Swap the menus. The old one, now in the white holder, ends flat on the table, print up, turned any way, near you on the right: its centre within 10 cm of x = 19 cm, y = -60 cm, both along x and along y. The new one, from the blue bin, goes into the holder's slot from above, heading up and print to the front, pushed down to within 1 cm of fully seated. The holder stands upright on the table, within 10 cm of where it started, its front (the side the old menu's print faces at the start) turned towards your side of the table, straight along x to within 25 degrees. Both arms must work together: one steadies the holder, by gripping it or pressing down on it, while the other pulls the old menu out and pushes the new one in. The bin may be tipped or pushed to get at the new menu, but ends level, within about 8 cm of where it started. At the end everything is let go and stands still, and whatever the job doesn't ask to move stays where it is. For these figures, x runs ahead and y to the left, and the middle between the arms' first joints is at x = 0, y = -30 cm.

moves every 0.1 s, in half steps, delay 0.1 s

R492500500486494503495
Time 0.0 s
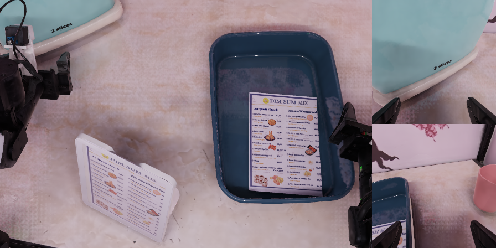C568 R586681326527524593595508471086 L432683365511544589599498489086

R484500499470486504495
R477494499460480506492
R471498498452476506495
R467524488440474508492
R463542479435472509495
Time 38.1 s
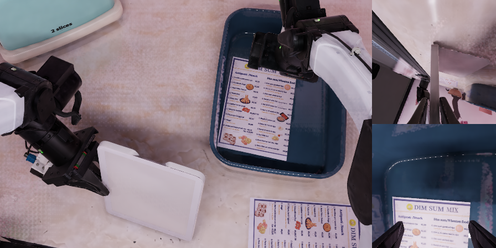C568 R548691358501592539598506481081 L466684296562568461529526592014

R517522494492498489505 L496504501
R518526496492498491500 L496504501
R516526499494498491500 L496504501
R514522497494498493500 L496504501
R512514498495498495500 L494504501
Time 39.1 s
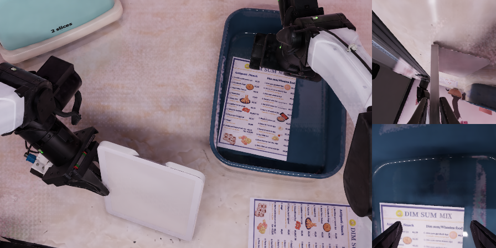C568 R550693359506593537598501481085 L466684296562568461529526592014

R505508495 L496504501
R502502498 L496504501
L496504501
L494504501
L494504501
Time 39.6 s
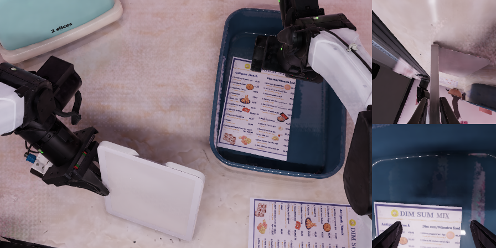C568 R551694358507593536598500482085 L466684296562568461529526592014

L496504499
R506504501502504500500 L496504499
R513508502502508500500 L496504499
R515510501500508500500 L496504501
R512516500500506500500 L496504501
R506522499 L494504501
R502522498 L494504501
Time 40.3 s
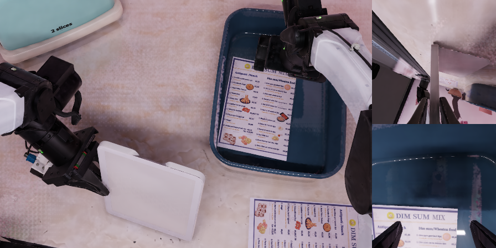C568 R553695359508593536598499480085 L466684296562568461529526592014

R499526496 L496504501
R501530494 L496504499
R499526494 L496504499
R499522494 L496504501
R499514496 L496504501
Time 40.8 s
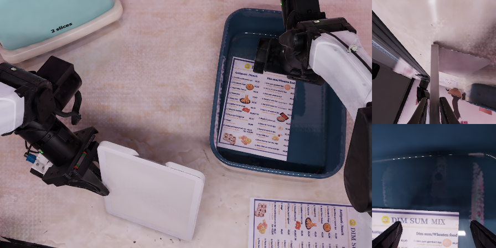C568 R553697359508593536598499480085 L466684296562568461529526592014

R499512496 L496504501
R499512494 L496504501
R499512494 L494504501
R499510494 L494504501
R500506498 L496504499
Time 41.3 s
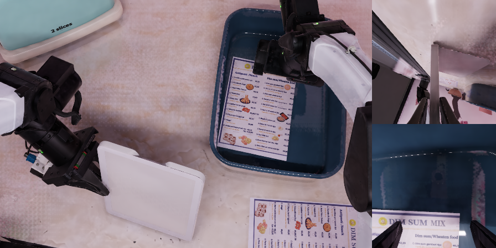C568 R553699358508593535598499480085 L466684296562568461529526592014

L496504499
L496504501
L496504501
R500502498 L496504501
R500506498 L496504501
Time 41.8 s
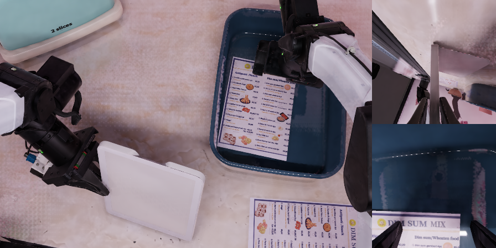C568 R553699358508593536598499479085 L466684296562568461529526592014

R500506498 L494504501
R500504498 L496504501
R500504498 L496504499
R500504498 L496504501
R500504498 L494504501
R500504498 L496504501
R500504498 L496504499
R500504498 L496504499
R499504496 L496504501
R500504498 L494504501
R500504498 L494504501
R500504498 L496504501
R500504498 L496504499
R500504498 L496504499
R500504498 L496504499
R500504498 L496504501
R500504498 L494504501
R500504498 L494504501
R500504498 L496504501
L496504499
R500504498 L496504499
L496504501
L496504501
L496504501
L494504501
R496516491500500498500 L494504501
R492530483499498494500 L496504499
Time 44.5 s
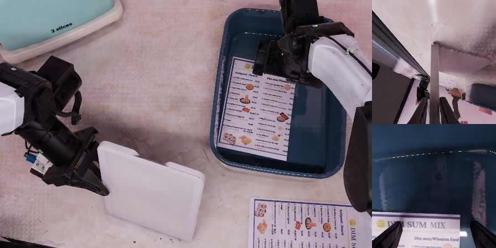C568 R553699359509593536598499478085 L466684296562568461529526592014

R484538481 L496504499
R475544479496496499500 L496504499
R465544479493494504500 L496504501
R455546479491492504500 L496504501
R445546479489492504500 L496504501
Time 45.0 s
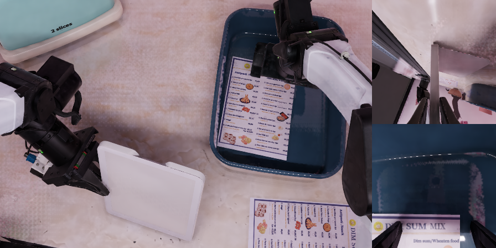C568 R553700359513591540598495478085 L466684296562568461529526592014

R440546477487490505500 L494504501
R436544476485490505500 L494504501
R435544472483488506500 L496504499
R441544469484490509500 L496504499
R448542464482490512500 L496504501
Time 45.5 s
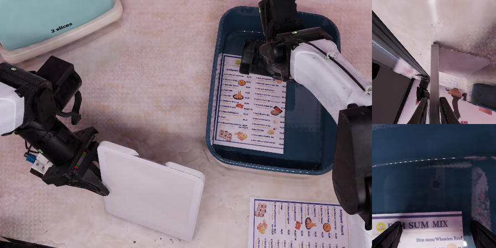C568 R547700362513589544598495480085 L466684296562568461529526592014

R458536462485490526500 L494504501
R461532461488490539500 L496504501
R459526459490490553500 L496504499
R458522462490488563500 L496504499
R453520461491488565500 L496504501
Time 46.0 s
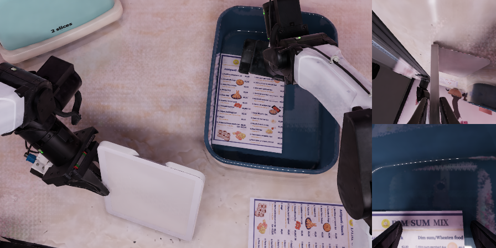C568 R546699362505587548598505481085 L466684296562568461529526592014

R454522463491488565500 L494504501
R456522464492490561500 L494504501
R456524464492490559500 L496504499
R458526462491490555500 L496504499
R461526459488492553500 L496504499
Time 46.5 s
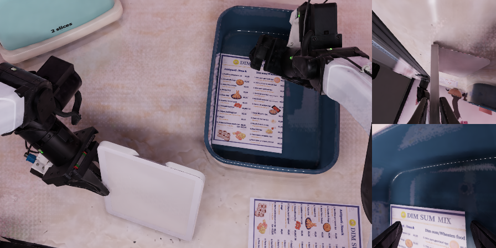C568 R547697362481582554594532485085 L466684296562568461529526592014

R465528458487492548500 L496504501
R467530456484494544500 L494504501
R464532454484494540500 L494504501
R466532454481494539500 L496504501
R464534454479494535500 L496504499
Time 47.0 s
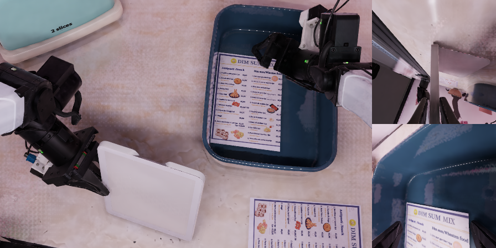C568 R546695363460569561582556491085 L466684296562568461529526592014

R464536454478492531500 L496504499
R460536455477492527500 L496504499
R462538455477492525500 L496504501
R467538456475494519500 L494504501
R473540457475496515500 L494504501
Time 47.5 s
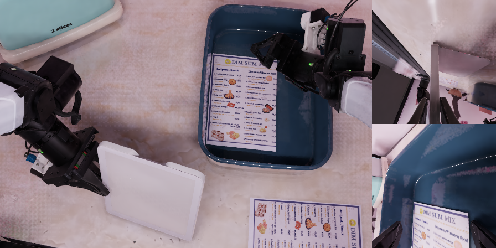C568 R544694363450561561575566494085 L466684296562568461529526592014

R477542458473496510500 L496504501
R479542459473496508500 L496504499
R479542459473496508500 L496504501
R479542459475496507500 L496504501
R479542459475496507500 L494504501
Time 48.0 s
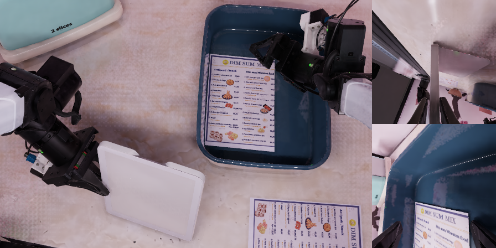C568 R543693363448559561572569495085 L466684296562568461529526592014

R479542459475496505500 L496504501
R481544459475496505500 L496504501
R484534471469496490496 L496504499
R486526482465494477500 L496504501
R488518492460492463493 L496504501
R491508498464490454500 L494504501
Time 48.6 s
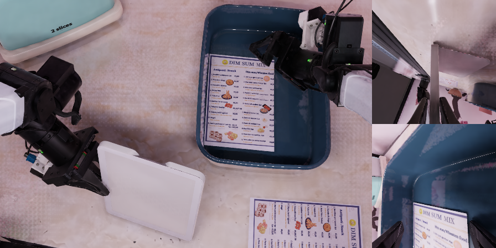C568 R542694364450566556575565490080 L466684296562568461529526592014

R496504493471492449500 L496504501
R502500487477494446500 L496504499
R505496483485496444500 L496504501
R507492484488498443500 L494504501
R512490487493494444500 L494504501
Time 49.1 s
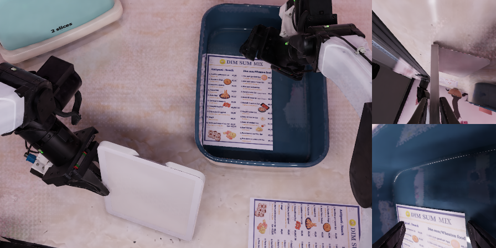C568 R540696364470586542591539484077 L466684296562568461529526592014

R513486493495492444500 L496504499
R515484495497488445509 L496504499
R517480494499486445509 L496504499
R516476497502488459505 L496504501
R516472501505492473500 L496504501
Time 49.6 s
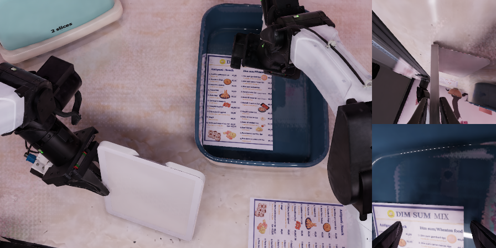C568 R539698362493593535599511489085 L466684296562568461529526592014

R514468507505496485500 L494504501
R511464512509498492500 L494504501
R505462515509498496500 L496504501
R503462516509498496500 L496504499
R501462516510500498500 L496504499
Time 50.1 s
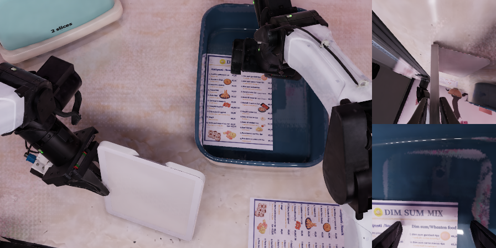C568 R541699360503595532600500492085 L466684296562568461529526592014

R501466514510500500500 L496504501
R500476508506500501500 L494504501
R499478504 L494504501
R499478504 L496504499
R497480505 L496504501
R497482505 L496504499
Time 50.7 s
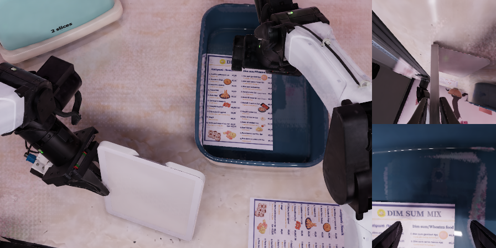C568 R542697361504594534600499492085 L466684296562568461529526592014

R499486504 L496504501
R498492502 L496504501
L494504501
L494504501
L496504499
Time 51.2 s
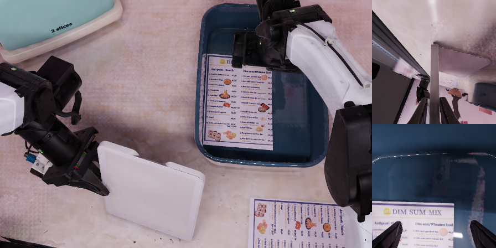C568 R541695362503593536600499492085 L466684296562568461529526592014

R495504507 L496504499
R492506512 L496504499
R492510512 L494504501
R495528503 L494504501
R496548493491502498500 L496504501
R498552490491502498500 L496504499
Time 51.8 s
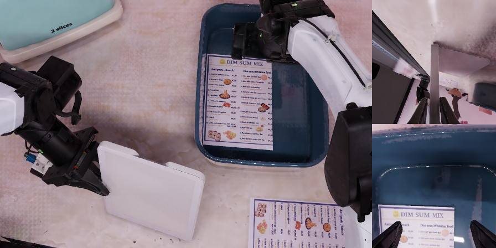C568 R541691365502592540600501492085 L466684296562568461529526592014

R498558490491500498500 L496504499
R498564490491500498500 L496504501
R498566490489500498500 L494504501
R498562490489500498500 L494504501
R496560491489500498500 L496504501
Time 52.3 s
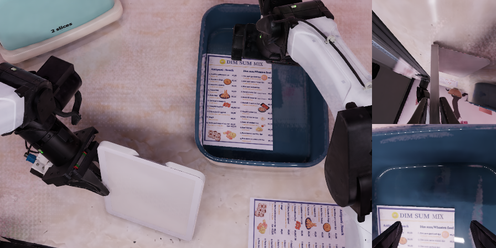C568 R541691365502591540600501492085 L466684296562568461529526592014

R498560490489500498500 L496504499
R498560490489502498500 L496504499
R498560490489502498500 L496504501
R498560488489500498500 L494504501
R498554488489500498500 L494504501
R498536490494500499500 L496504499
R497510496 L496504499
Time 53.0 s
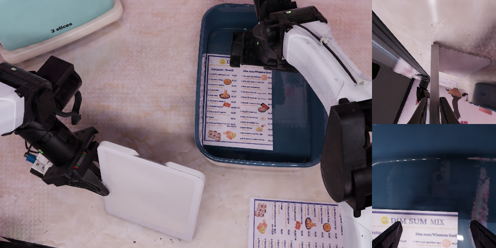C568 R541697364503593537600500493085 L466684296562568461529526592014

R498496500 L496504501
R500496500 L496504501
R500496498 L496504501
R500496498 L496504501
R502496498 L494504501
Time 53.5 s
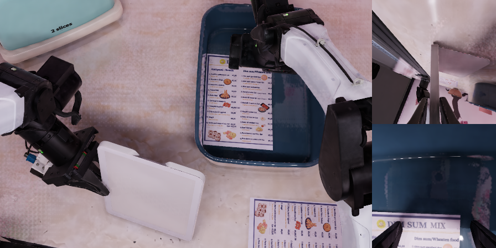C568 R541699364504593537600499493085 L466684296562568461529526592014

R502496498 L496504501
R498512490 L496504499
R495530485 L496504499
R484536481 L494504501
R473542479 L494504501
R463544477490500500500 L496504499
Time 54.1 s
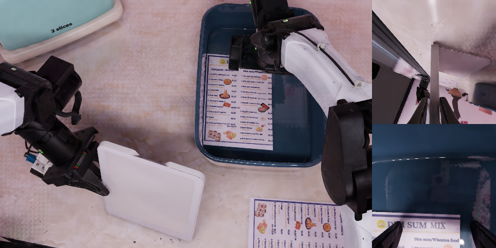C568 R541700364505591541600499492085 L466684296562568461529526592014

R452546475488498502500 L496504499
R444544477487496505500 L496504499
R443544479487496505500 L494504501
R453544481486496509500 L494504501
R457542480486496511500 L496504501
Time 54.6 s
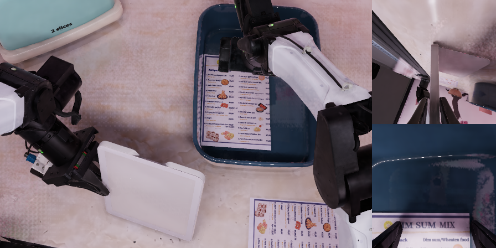C568 R535700364507590543600497491085 L466684296562568461529526592014

R465536481486496523500 L496504499
R467532480488494533500 L496504499
R467528478491494547500 L496504501
R465524479493492557500 L494504501
R465522479494492558500 L494504501
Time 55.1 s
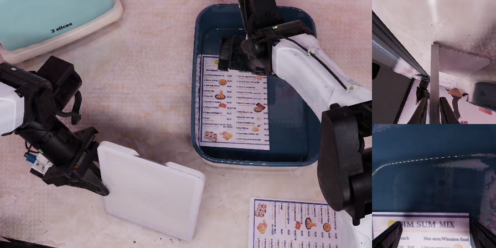C568 R535699364501590544599503490085 L466684296562568461529526592014

R463522479492492559500 L496504499
R463524479491492557500 L496504499
R463524479493490557500 L496504501
R465526477492490553500 L494504501
R466528474492490549500 L496504501
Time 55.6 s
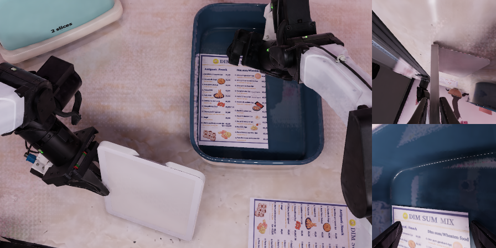C568 R535696365473582550593535491085 L466684296562568461529526592014

R468530474489490545500 L496504499
R472530471488492541500 L496504499
R473532469485492538500 L496504501
R475534468485494536500 L494504501
R473534469484494530500 L494504501
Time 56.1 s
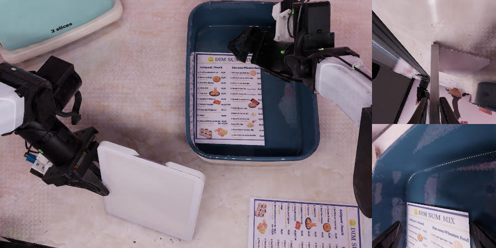C568 R534694366454570554582557496085 L466684296562568461529526592014

R473536467483494526500 L496504501
R475538468480494522500 L496504499
R480538471481494518500 L496504499
R485540475480496514500 L494504501
R489542478483498508500 L494504501
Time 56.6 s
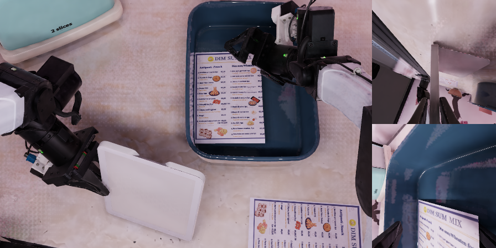C568 R531693365444563554574567498085 L466684296562568461529526592014

R494542479483498506500 L496504501
R496544480484498503500 L496504499
R496544480484498501500 L496504499
R496544480484498501500 L496504501
R498542482484498499500 L494504501
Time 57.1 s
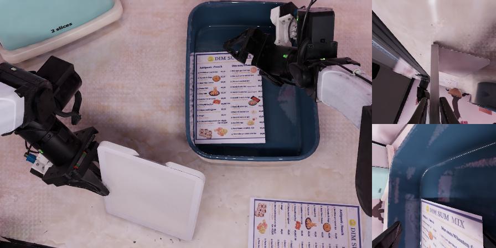C568 R530693364441561553571570497085 L466684296562568461529526592014

R498542482484498499500 L494504501
R498544482484498499500 L496504499
R498520492484498499500 L496504499
R497498505484498499500 L496504499
R505480505484496501494 L496504501
R517464503489494506494 L494504501
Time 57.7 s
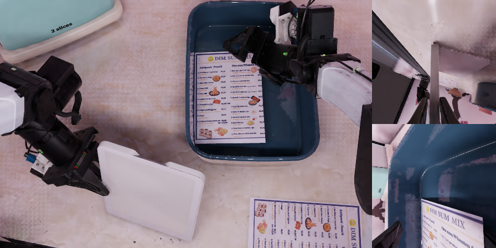C568 R530693364441563550571570495084 L466684296562568461529526592014

R515452505491484514484 L494504501
R511442512492476520487 L496504499
R504444518490466522481 L496504499
R493456506484460524487 L496504499
R484470493480454524483 L494504501
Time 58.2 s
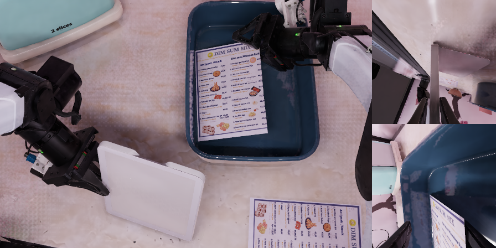C568 R532686368431562538565576494058 L466684296562568461529526592014

R482476481477452527489 L494504501
R490486473482464520475 L496504501
R499492465487478515480 L496504499
R506498460490488510472 L496504499
R508494480500492508482 L496504501
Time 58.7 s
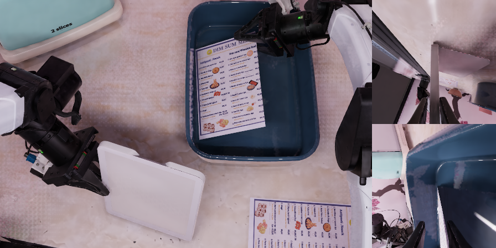C568 R530686369420558517558581497026 L466684296562568461529526592014

R508492490503494505485 L494504501
R506484499507496505495 L494504501
R504484501507496505500 L496504501
R502484502507496505500 L496504499
R502484502507496505500 L496504499
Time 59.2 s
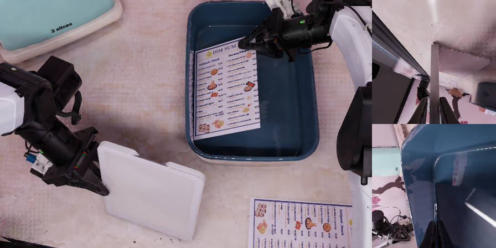C568 R531687366419557514557582496000 L466684296562568461529526592014

R507438505517496505500 L496504501
R510394508527498505500 L494504501
R507352507537496503500 L494504501
R502314502547496501500 L496504499
R496334501543496501500 L496504499
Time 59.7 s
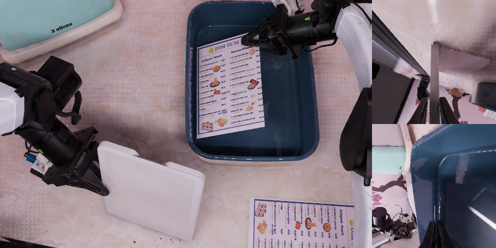C568 R532681366418556516556583501000 L466684296562568461529526592014

R490332492545494501500 L496504499
R483342485545492501500 L494504501
R476340474549490500500 L494504501
R470324465555488501500 L496504499
R471356469545490501500 L496504501
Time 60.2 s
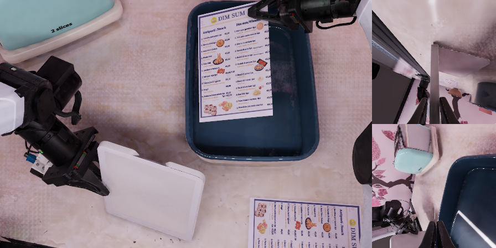C568 R532657365418551526556580520000 L466684296562568461529526592014

R466360462547488501500 L496504499
R465368456547488501500 L494504501
R460362443551488500500 L494504501
R456344433557486501500 L496504501
R467370450549490500500 L496504499
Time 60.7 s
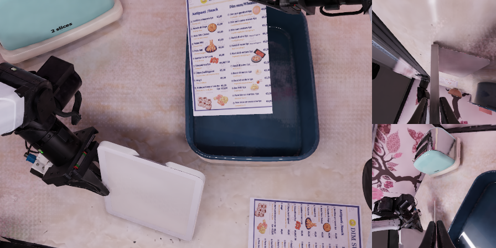C568 R526636358416544531554574541000 L466684296562568461529526592014

R469374447549490500500 L496504501
R467384439549490500500 L496504501
R462382422551488502500 L494504501
R456366405558486503500 L496504501
R458358396564486503500 L496504499
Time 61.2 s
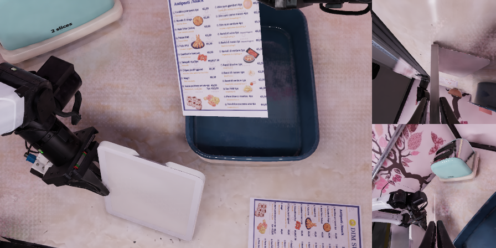C568 R519618346413536533549562561000 L466684296562568461529526592014

R462362391564488503500 L496504501
R467388400556490505500 L494504501
R474410411550494504500 L494504501
R481430428544496503500 L496504499
R488444453535500501500 L496504499
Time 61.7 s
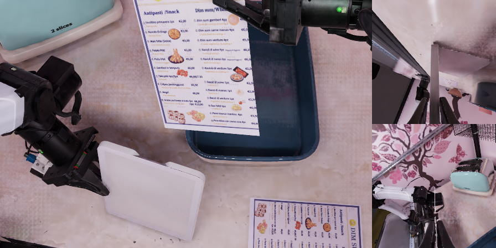C568 R512600327409524532540544580000 L466684296562568461529526592014

R491454457531502502500 L496504499
R494464458527502503500 L494504501
R493470456523502503500 L494504501
R496462460525504503500 L496504499
R497460466523504503500 L496504499
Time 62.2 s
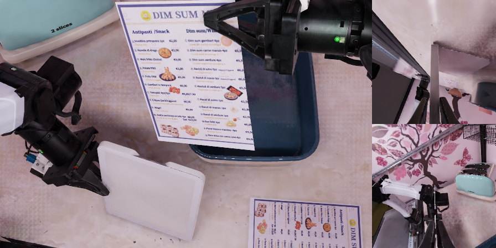C568 R509598318407521531537537585000 L466684296562568461529526592014

R498462472521506504500 L496504501
R499466476519506504500 L494504501
R498470478517506503500 L494504501
R498468478517504503500 L496504499
R500468478517504503500 L496504499
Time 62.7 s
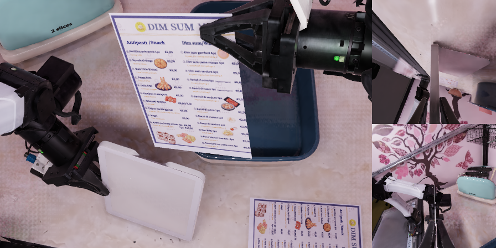C568 R508597314407519532537533587000 L466684296562568461529526592014

R503470483515506503500 L496504501
R503470487515506503500 L494504501
R502470491515506503500 L494504501
R503470493513506503500 L496504499
R503472493513506503500 L496504499
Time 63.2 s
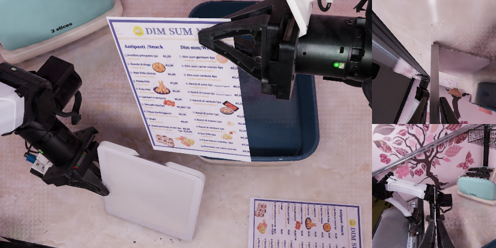C568 R508597313407519532537532587000 L466684296562568461529526592014

R503472493513504503500 L496504501
R502474491511504504500 L494504501
R501480496507502503500 L494504501
R500490500 L496504499
L496504499
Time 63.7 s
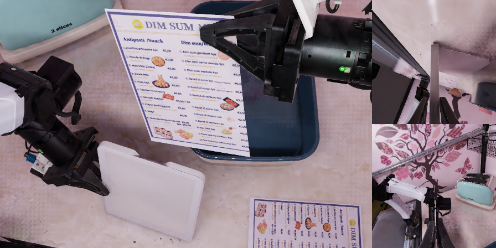C568 R508593311407515535538527589000 L466684296562568461529526592014

L496504499
L494504501
R491516498500498498500 L494504501
R484530493 L496504501
R477544488501496496500 L496504501
R476548484501494494500 L496504499
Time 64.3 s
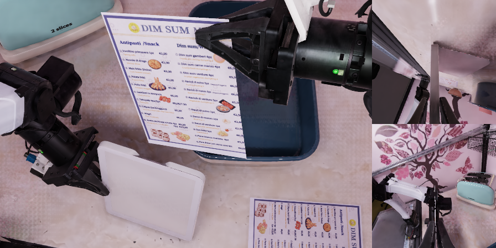C568 R507596311407516534537528589000 L466684296562568461529526592014

R485534485505496497500 L496504501
R493528485508498498500 L496504501
R499516484508500500500 L494504501
R498504482510500500500 L494504501
R496494482508500500500 L496504501
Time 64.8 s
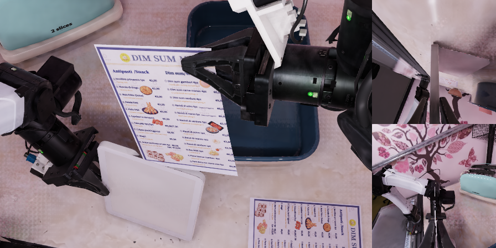C568 R504604308407519531536529589000 L466684296562568461529526592014

R494494483506500501500 L496504499
R485500489 L496504499
R476506495 L496504501
R465510501 L494504501
R461512508 L494504501
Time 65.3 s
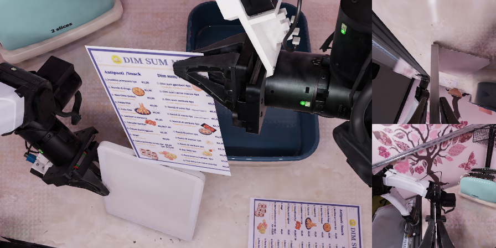C568 R501603307407517533537525590000 L466684296562568461529526592014

R460518512 L496504499
R464518513 L496504501
R472512512497500505500 L496504501
R477506509499502506500 L496504501
R481508508502502508500 L496504501
